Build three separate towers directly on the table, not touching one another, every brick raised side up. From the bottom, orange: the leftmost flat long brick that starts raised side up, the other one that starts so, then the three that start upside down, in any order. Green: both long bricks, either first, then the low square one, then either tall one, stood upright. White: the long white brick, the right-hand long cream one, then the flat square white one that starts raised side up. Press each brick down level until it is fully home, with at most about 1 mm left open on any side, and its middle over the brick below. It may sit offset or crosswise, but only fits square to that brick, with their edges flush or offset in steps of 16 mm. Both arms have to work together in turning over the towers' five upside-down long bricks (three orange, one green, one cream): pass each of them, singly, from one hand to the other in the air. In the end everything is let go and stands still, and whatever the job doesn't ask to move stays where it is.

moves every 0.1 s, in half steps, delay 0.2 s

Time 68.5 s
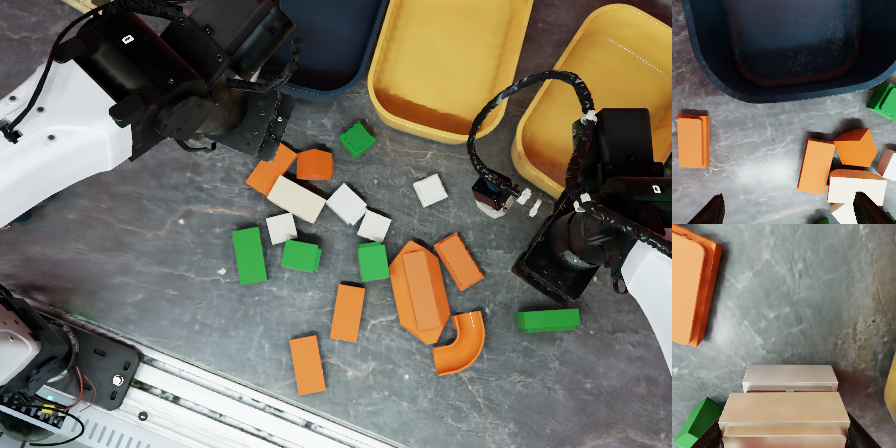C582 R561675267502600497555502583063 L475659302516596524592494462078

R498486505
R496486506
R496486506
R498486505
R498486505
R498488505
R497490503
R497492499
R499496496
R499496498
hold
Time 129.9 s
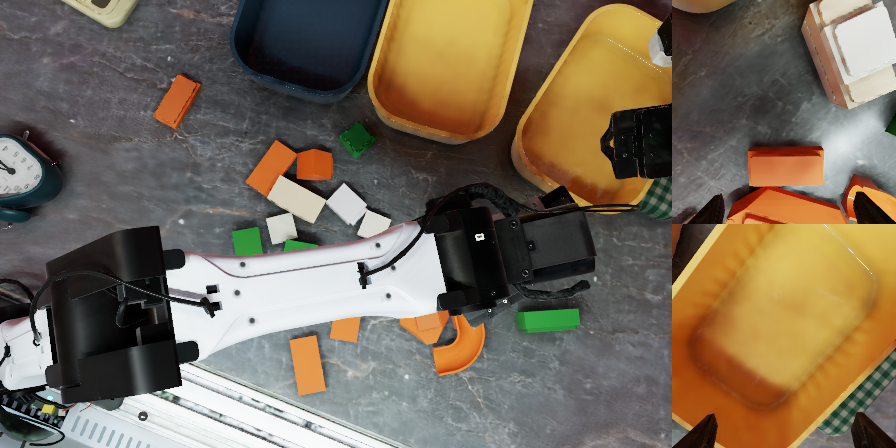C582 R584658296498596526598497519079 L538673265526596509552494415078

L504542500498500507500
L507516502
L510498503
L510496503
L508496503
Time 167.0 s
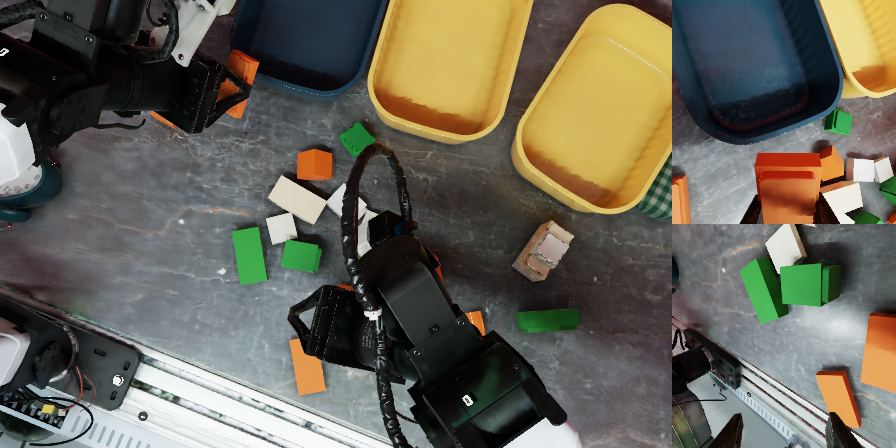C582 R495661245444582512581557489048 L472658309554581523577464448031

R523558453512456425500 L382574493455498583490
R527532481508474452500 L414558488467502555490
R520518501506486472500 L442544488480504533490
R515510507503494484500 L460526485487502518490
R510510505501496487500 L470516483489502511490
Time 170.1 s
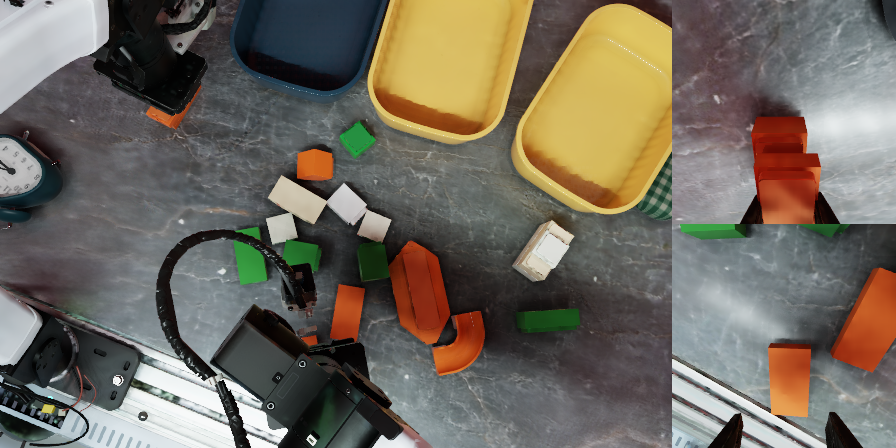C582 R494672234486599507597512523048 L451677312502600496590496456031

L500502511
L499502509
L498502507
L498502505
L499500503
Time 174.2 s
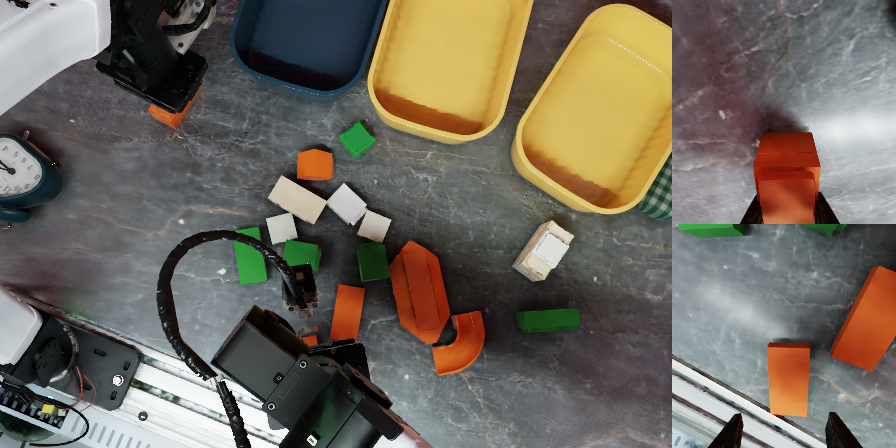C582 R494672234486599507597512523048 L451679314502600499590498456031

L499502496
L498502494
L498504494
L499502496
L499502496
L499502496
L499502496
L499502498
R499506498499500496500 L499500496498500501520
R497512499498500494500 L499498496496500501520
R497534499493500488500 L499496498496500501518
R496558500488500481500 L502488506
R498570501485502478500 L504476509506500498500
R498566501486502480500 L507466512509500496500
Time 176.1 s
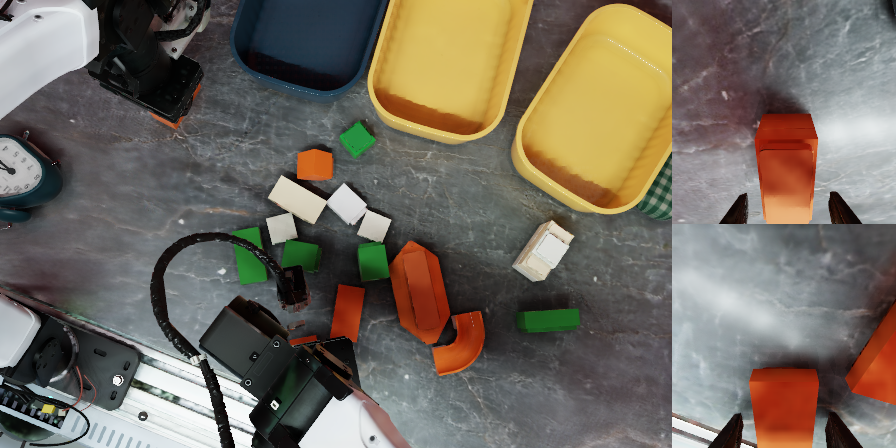C582 R494682233497600499597504524048 L450675311505600503590497457049

R498510505 L595370498525446386500
R498510505 L603370495515454377532
R501508502 L607362496511464372532
R504506500 L608356498505480372518
R504502500 L607352494501494373500
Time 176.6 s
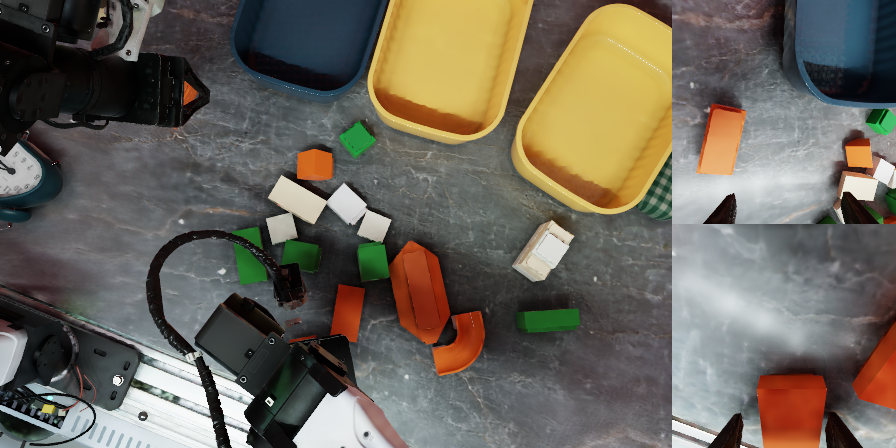C582 R493683234497600499597503523048 L460658306550583526587453483072

L603350489497510379500
L596348483497522386500
L592346478497538396500
L587348469498548405500
L581364465499556423500
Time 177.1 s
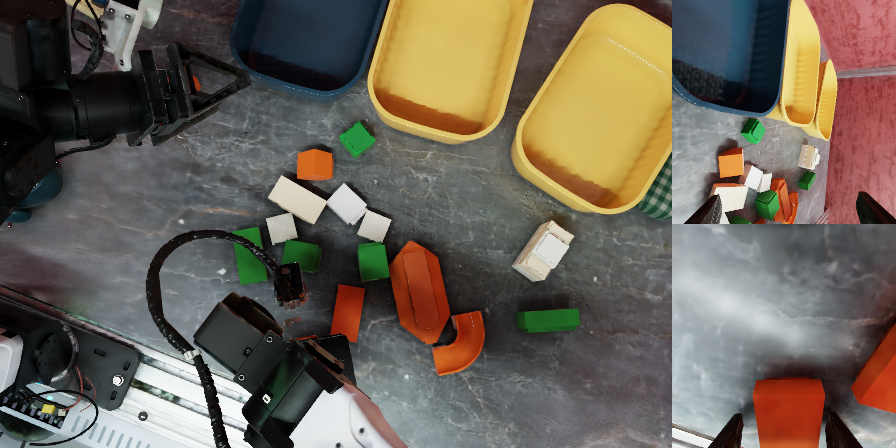C582 R493683234498600499597502523048 L475645303588538527540408499081

L573380455501562435500
L552400461505550456500
L534420470506534470500
L517428478512522481500
L513438484516516485500
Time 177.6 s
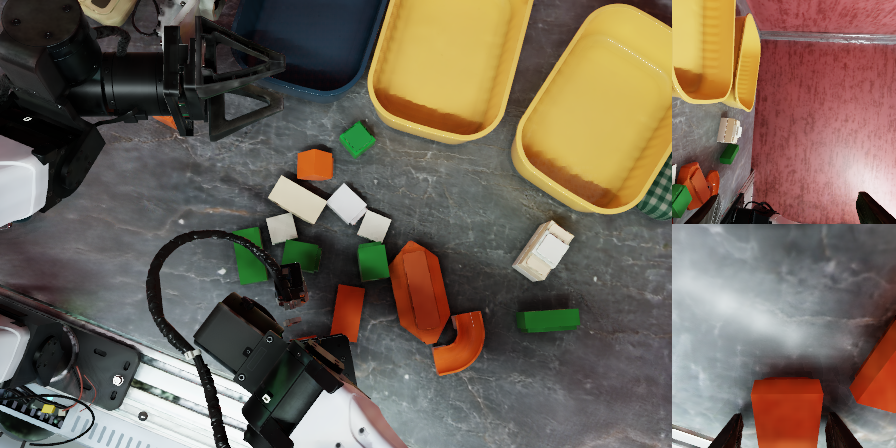C582 R493683234498600499597502523048 L487635301600504504503400509081

L511450489515512490500
L509454490515510490500
L510456492516510492500
L510456492516510492500
L509462495515508494500
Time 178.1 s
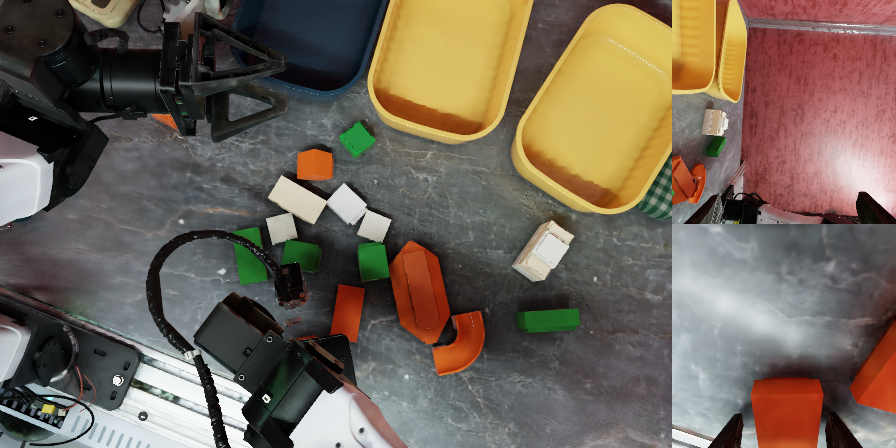C582 R493683234498600499597502523048 L488632299600499500499400510081

L505472496511504496500
L501486497506502498500
L501492497
L499494498
L500494500
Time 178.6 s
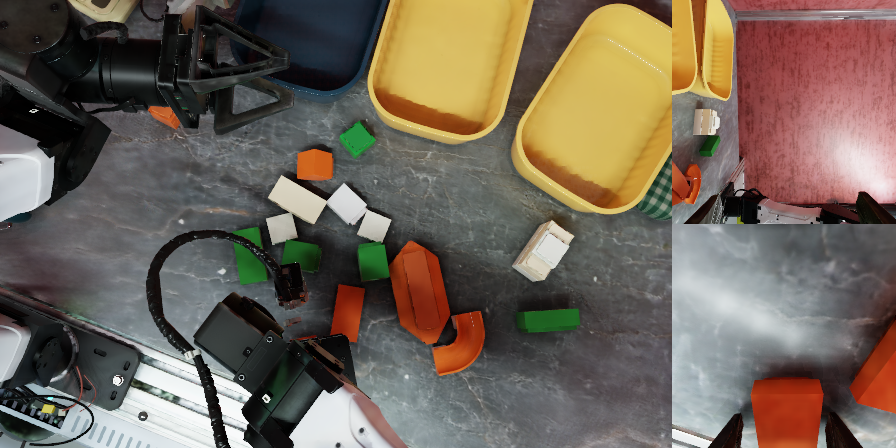C582 R493683234498600499597502523048 L489627298600497496497400504081

L500496500
L500496500
hold
hold
hold
hold
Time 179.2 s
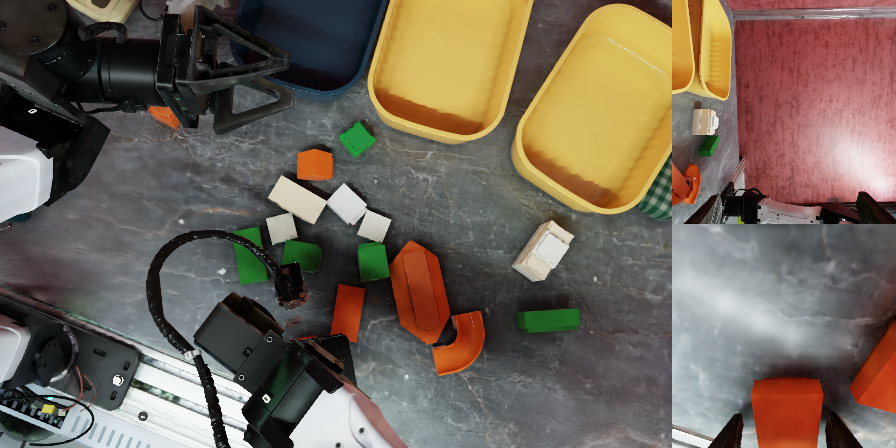C582 R493683234498600499597502523048 L489626298600496495497400503081

hold
R500500500500500500460
R500500500500500500460
R500500500498500501471
R500500500500500500471
R500490500501500502471
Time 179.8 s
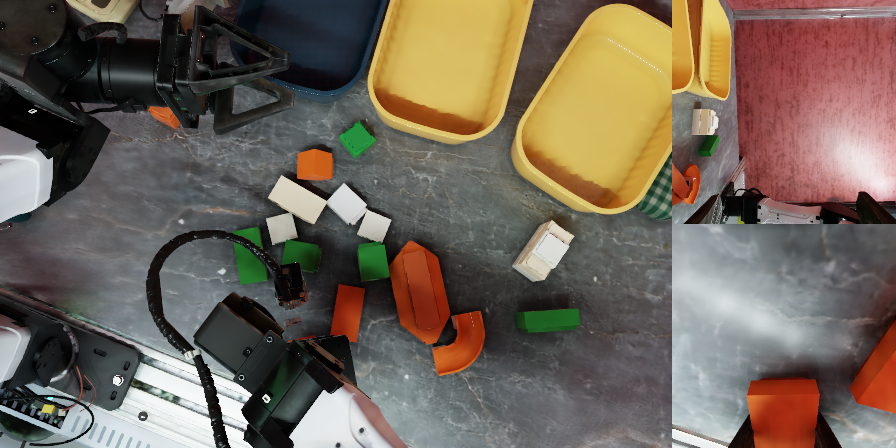C582 R493683234498600499597502523030 L489626298600496495496400503081

R498482501502500506490
R498452501508500514490
R497424503514500525490
R500400517518498549490
R502394529519496568490
R512402553524490587490
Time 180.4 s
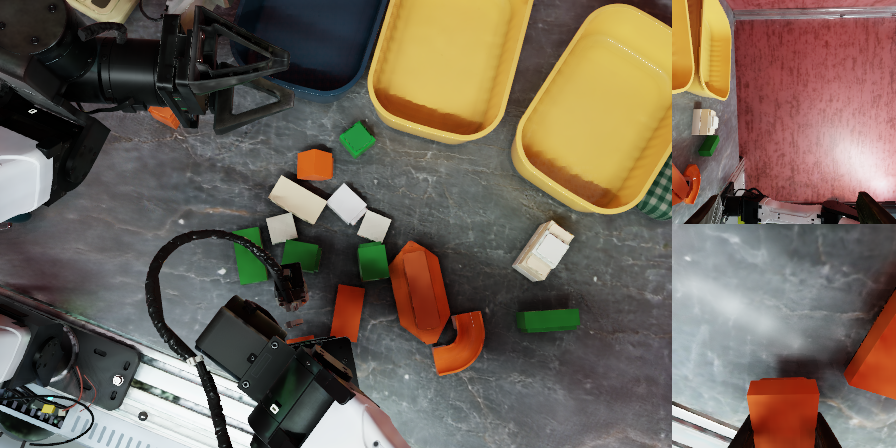C582 R493678234493600503597506523030 L489626298600496495497400503081

R510408571534482601490
R508406578552468604490
R501394581570460606490
R497380582594452597490 L503502497
R497368582613448590490 L505502492502504499500
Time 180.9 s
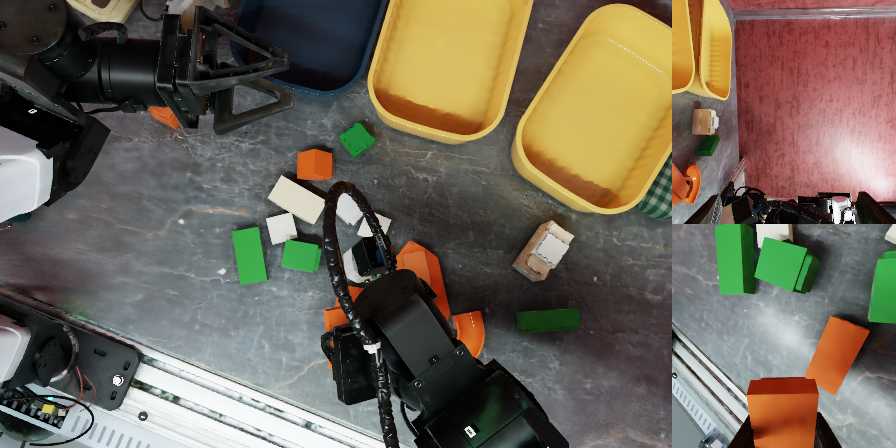C582 R504665244448584518584547525030 L489626298600496495497400503081

R502358578631446574490 L525514458502516499500
R509350576646448562490 L541526429504526499500
R515354569654450544490 L563544395504538499500
R523362560659454530490 L569562378500542500500
R524382542641462515490 L557564397498536501500
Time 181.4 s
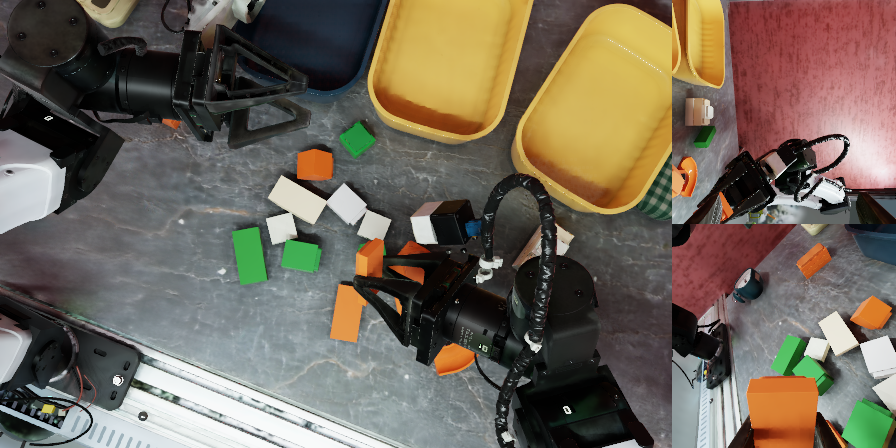C582 R510652261415536538553553566030 L494627291599496486496400501081

R523400526621470508490 L539550423498526501500
R511418507589478503490 L516530464500512500500
R500432496560486501490 L503522486
R498448488540490500490 L497520497
R500464489528494500490 L497520497
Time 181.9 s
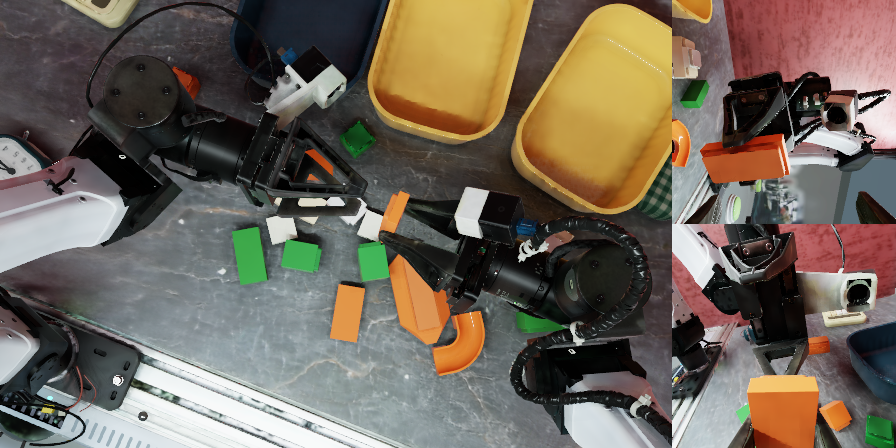C582 R514642272408506538538512592030 L505634274593496464497400503081

R501470491522494500490 L497522497
R502474493519496499490 L496522495
R502476493517496500490 L497520497
R502478495515498499490 L497510497
R503480497511498500490
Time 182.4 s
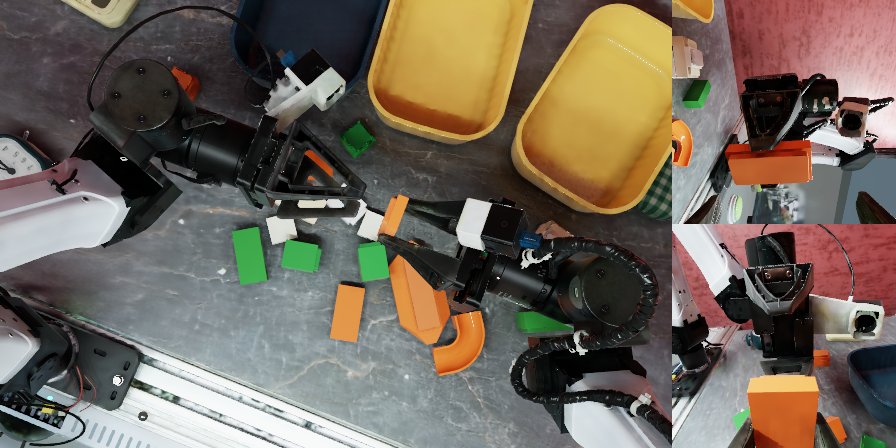C582 R513639271407503536536503593030 L505635273593496464497400503081

R501486497506500500490
R501488497
R499494498
hold
R501506502
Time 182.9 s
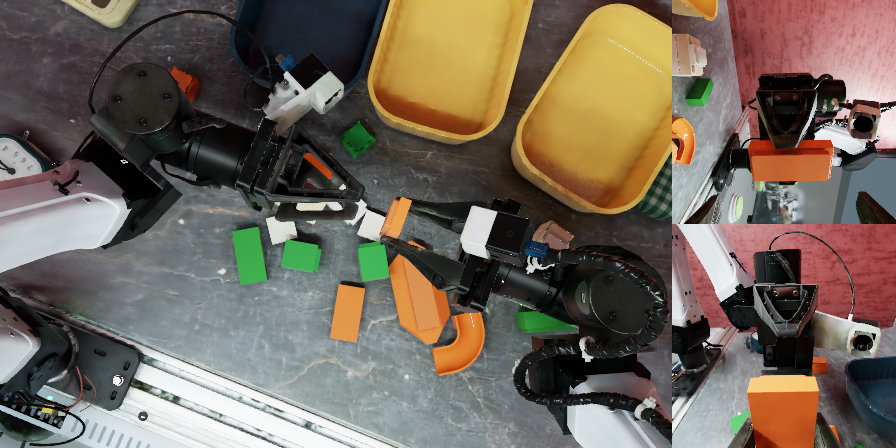C582 R514636270406501535535497594030 L504636273593496464497400503081

R501506502
R501506502
R501506502
R501506502
R500506500
R500504500
R500504500
hold
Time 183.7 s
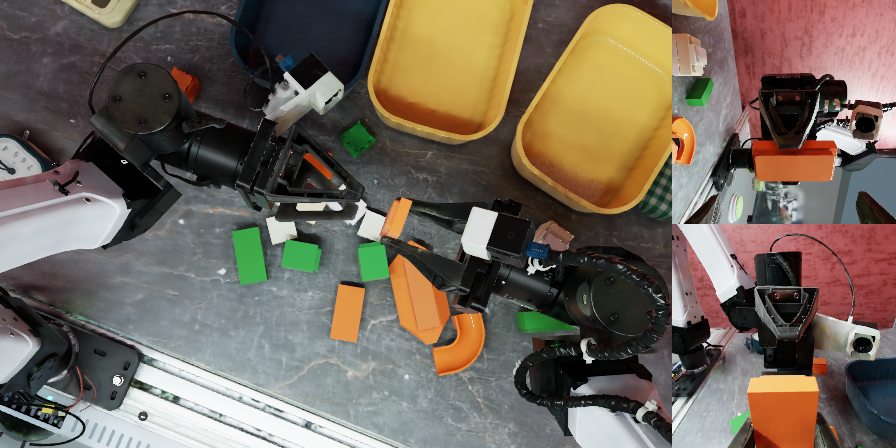C582 R514636270406501535535497594030 L504636273593496464497400503081

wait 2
L500498500
L499496498
L501494497497500499500
L500490496
L516492492497498499500
L532492488
L547492484
L556490490
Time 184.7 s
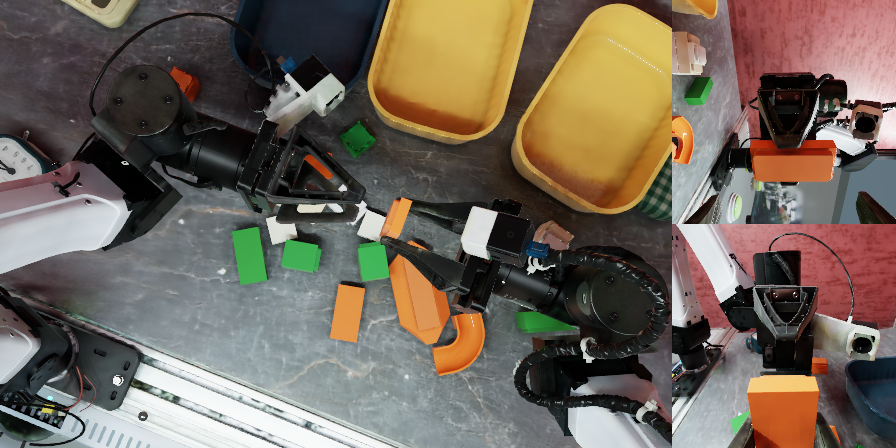C582 R514636270406501535535498594030 L505636272593496464498400504081

L547492499
L534496506
L519500510
L513500512
L512500510
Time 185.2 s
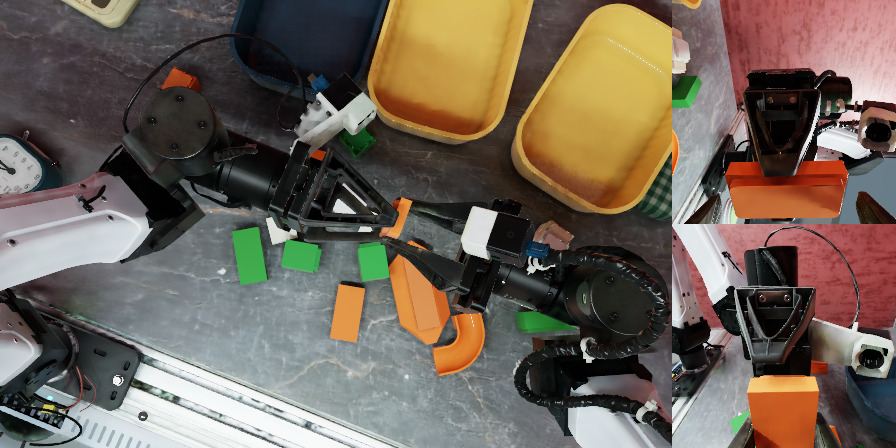C582 R514636270406501535535498594030 L511635268593495463496400504081

L512500508
L512500508
L510500509
L509500507
L506500504
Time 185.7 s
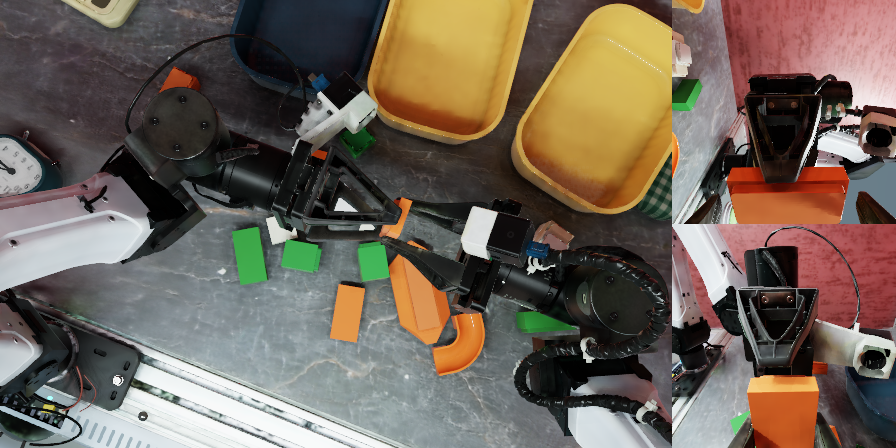C582 R514636270406501535535498594030 L512635268593496465497400504081

hold
hold
hold
hold
L500500500498502501460
L500500500498502501460
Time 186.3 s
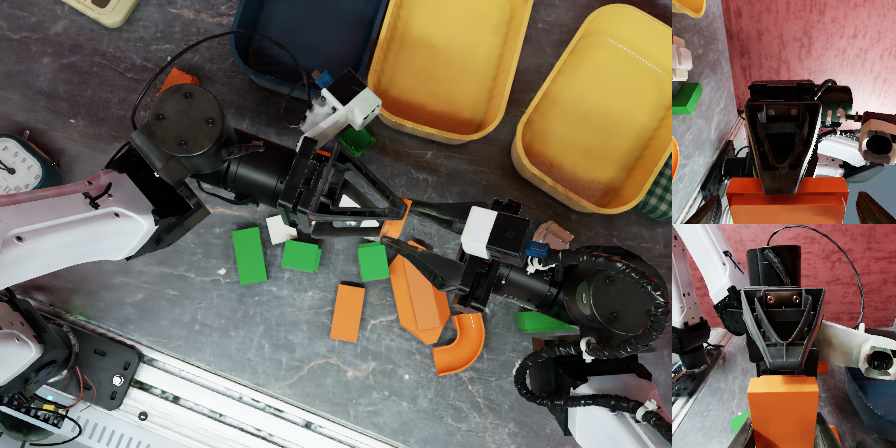C582 R514636270406501535535498594030 L513635269594496465497400504081

L500500500500502500460
L499498498500502500460
R499502498500500500518 L497498499500502500460
R499500498500500500518 L498498501500502500460
R500500500500500500517 L500500500
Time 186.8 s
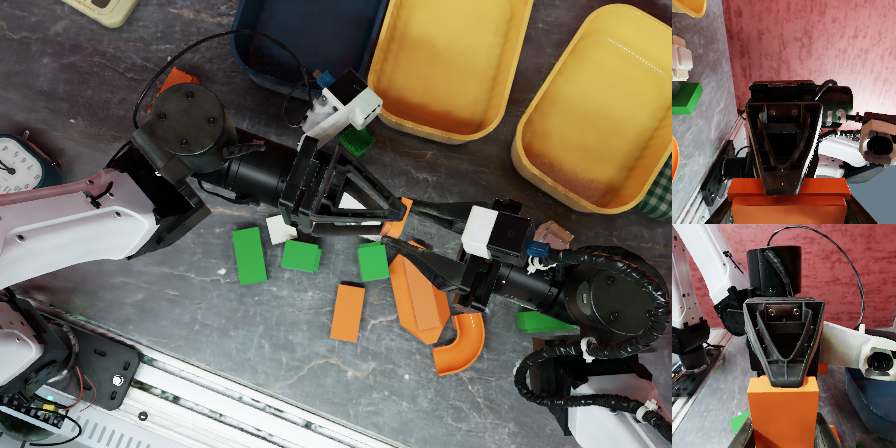C582 R514636270406501535535498594031 L513635269594496465497400504063

hold
hold
hold
hold
hold
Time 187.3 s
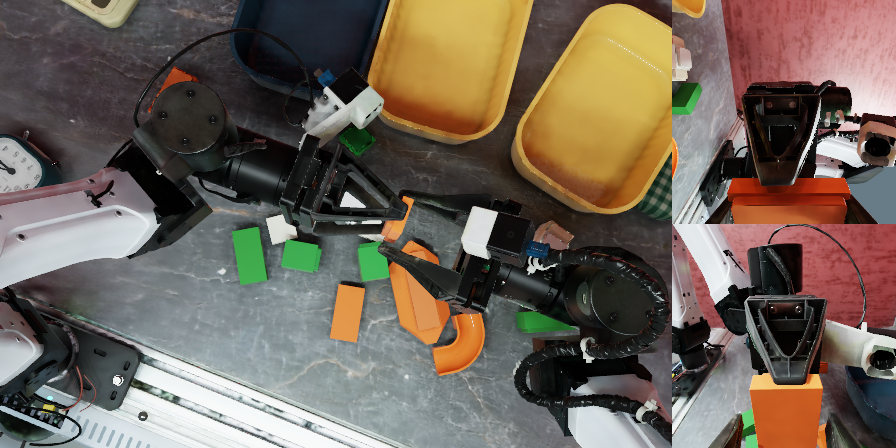C582 R514636270406501535535498594047 L514635269594496465497400505063

hold
R507500495
R516500492500498500500
R521508499482502503500 L492500501
R524514506463508503500 L484500504
R493536522427518504500 L476504509497496503490
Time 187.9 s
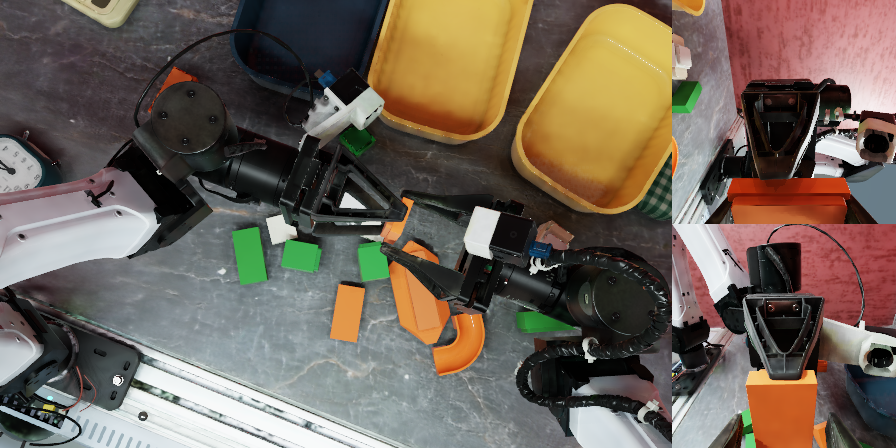C582 R515637270406502535535499594047 L514635269593496464497400505063

R465550537398528502500 L469510514492490507490
R446562533384538493500 L446528531476468526490
R438576522376544483500 L428540540463452544490
R455590489377552468500 L404554551452434561490
R475600467377556457500 L390574561447424574490
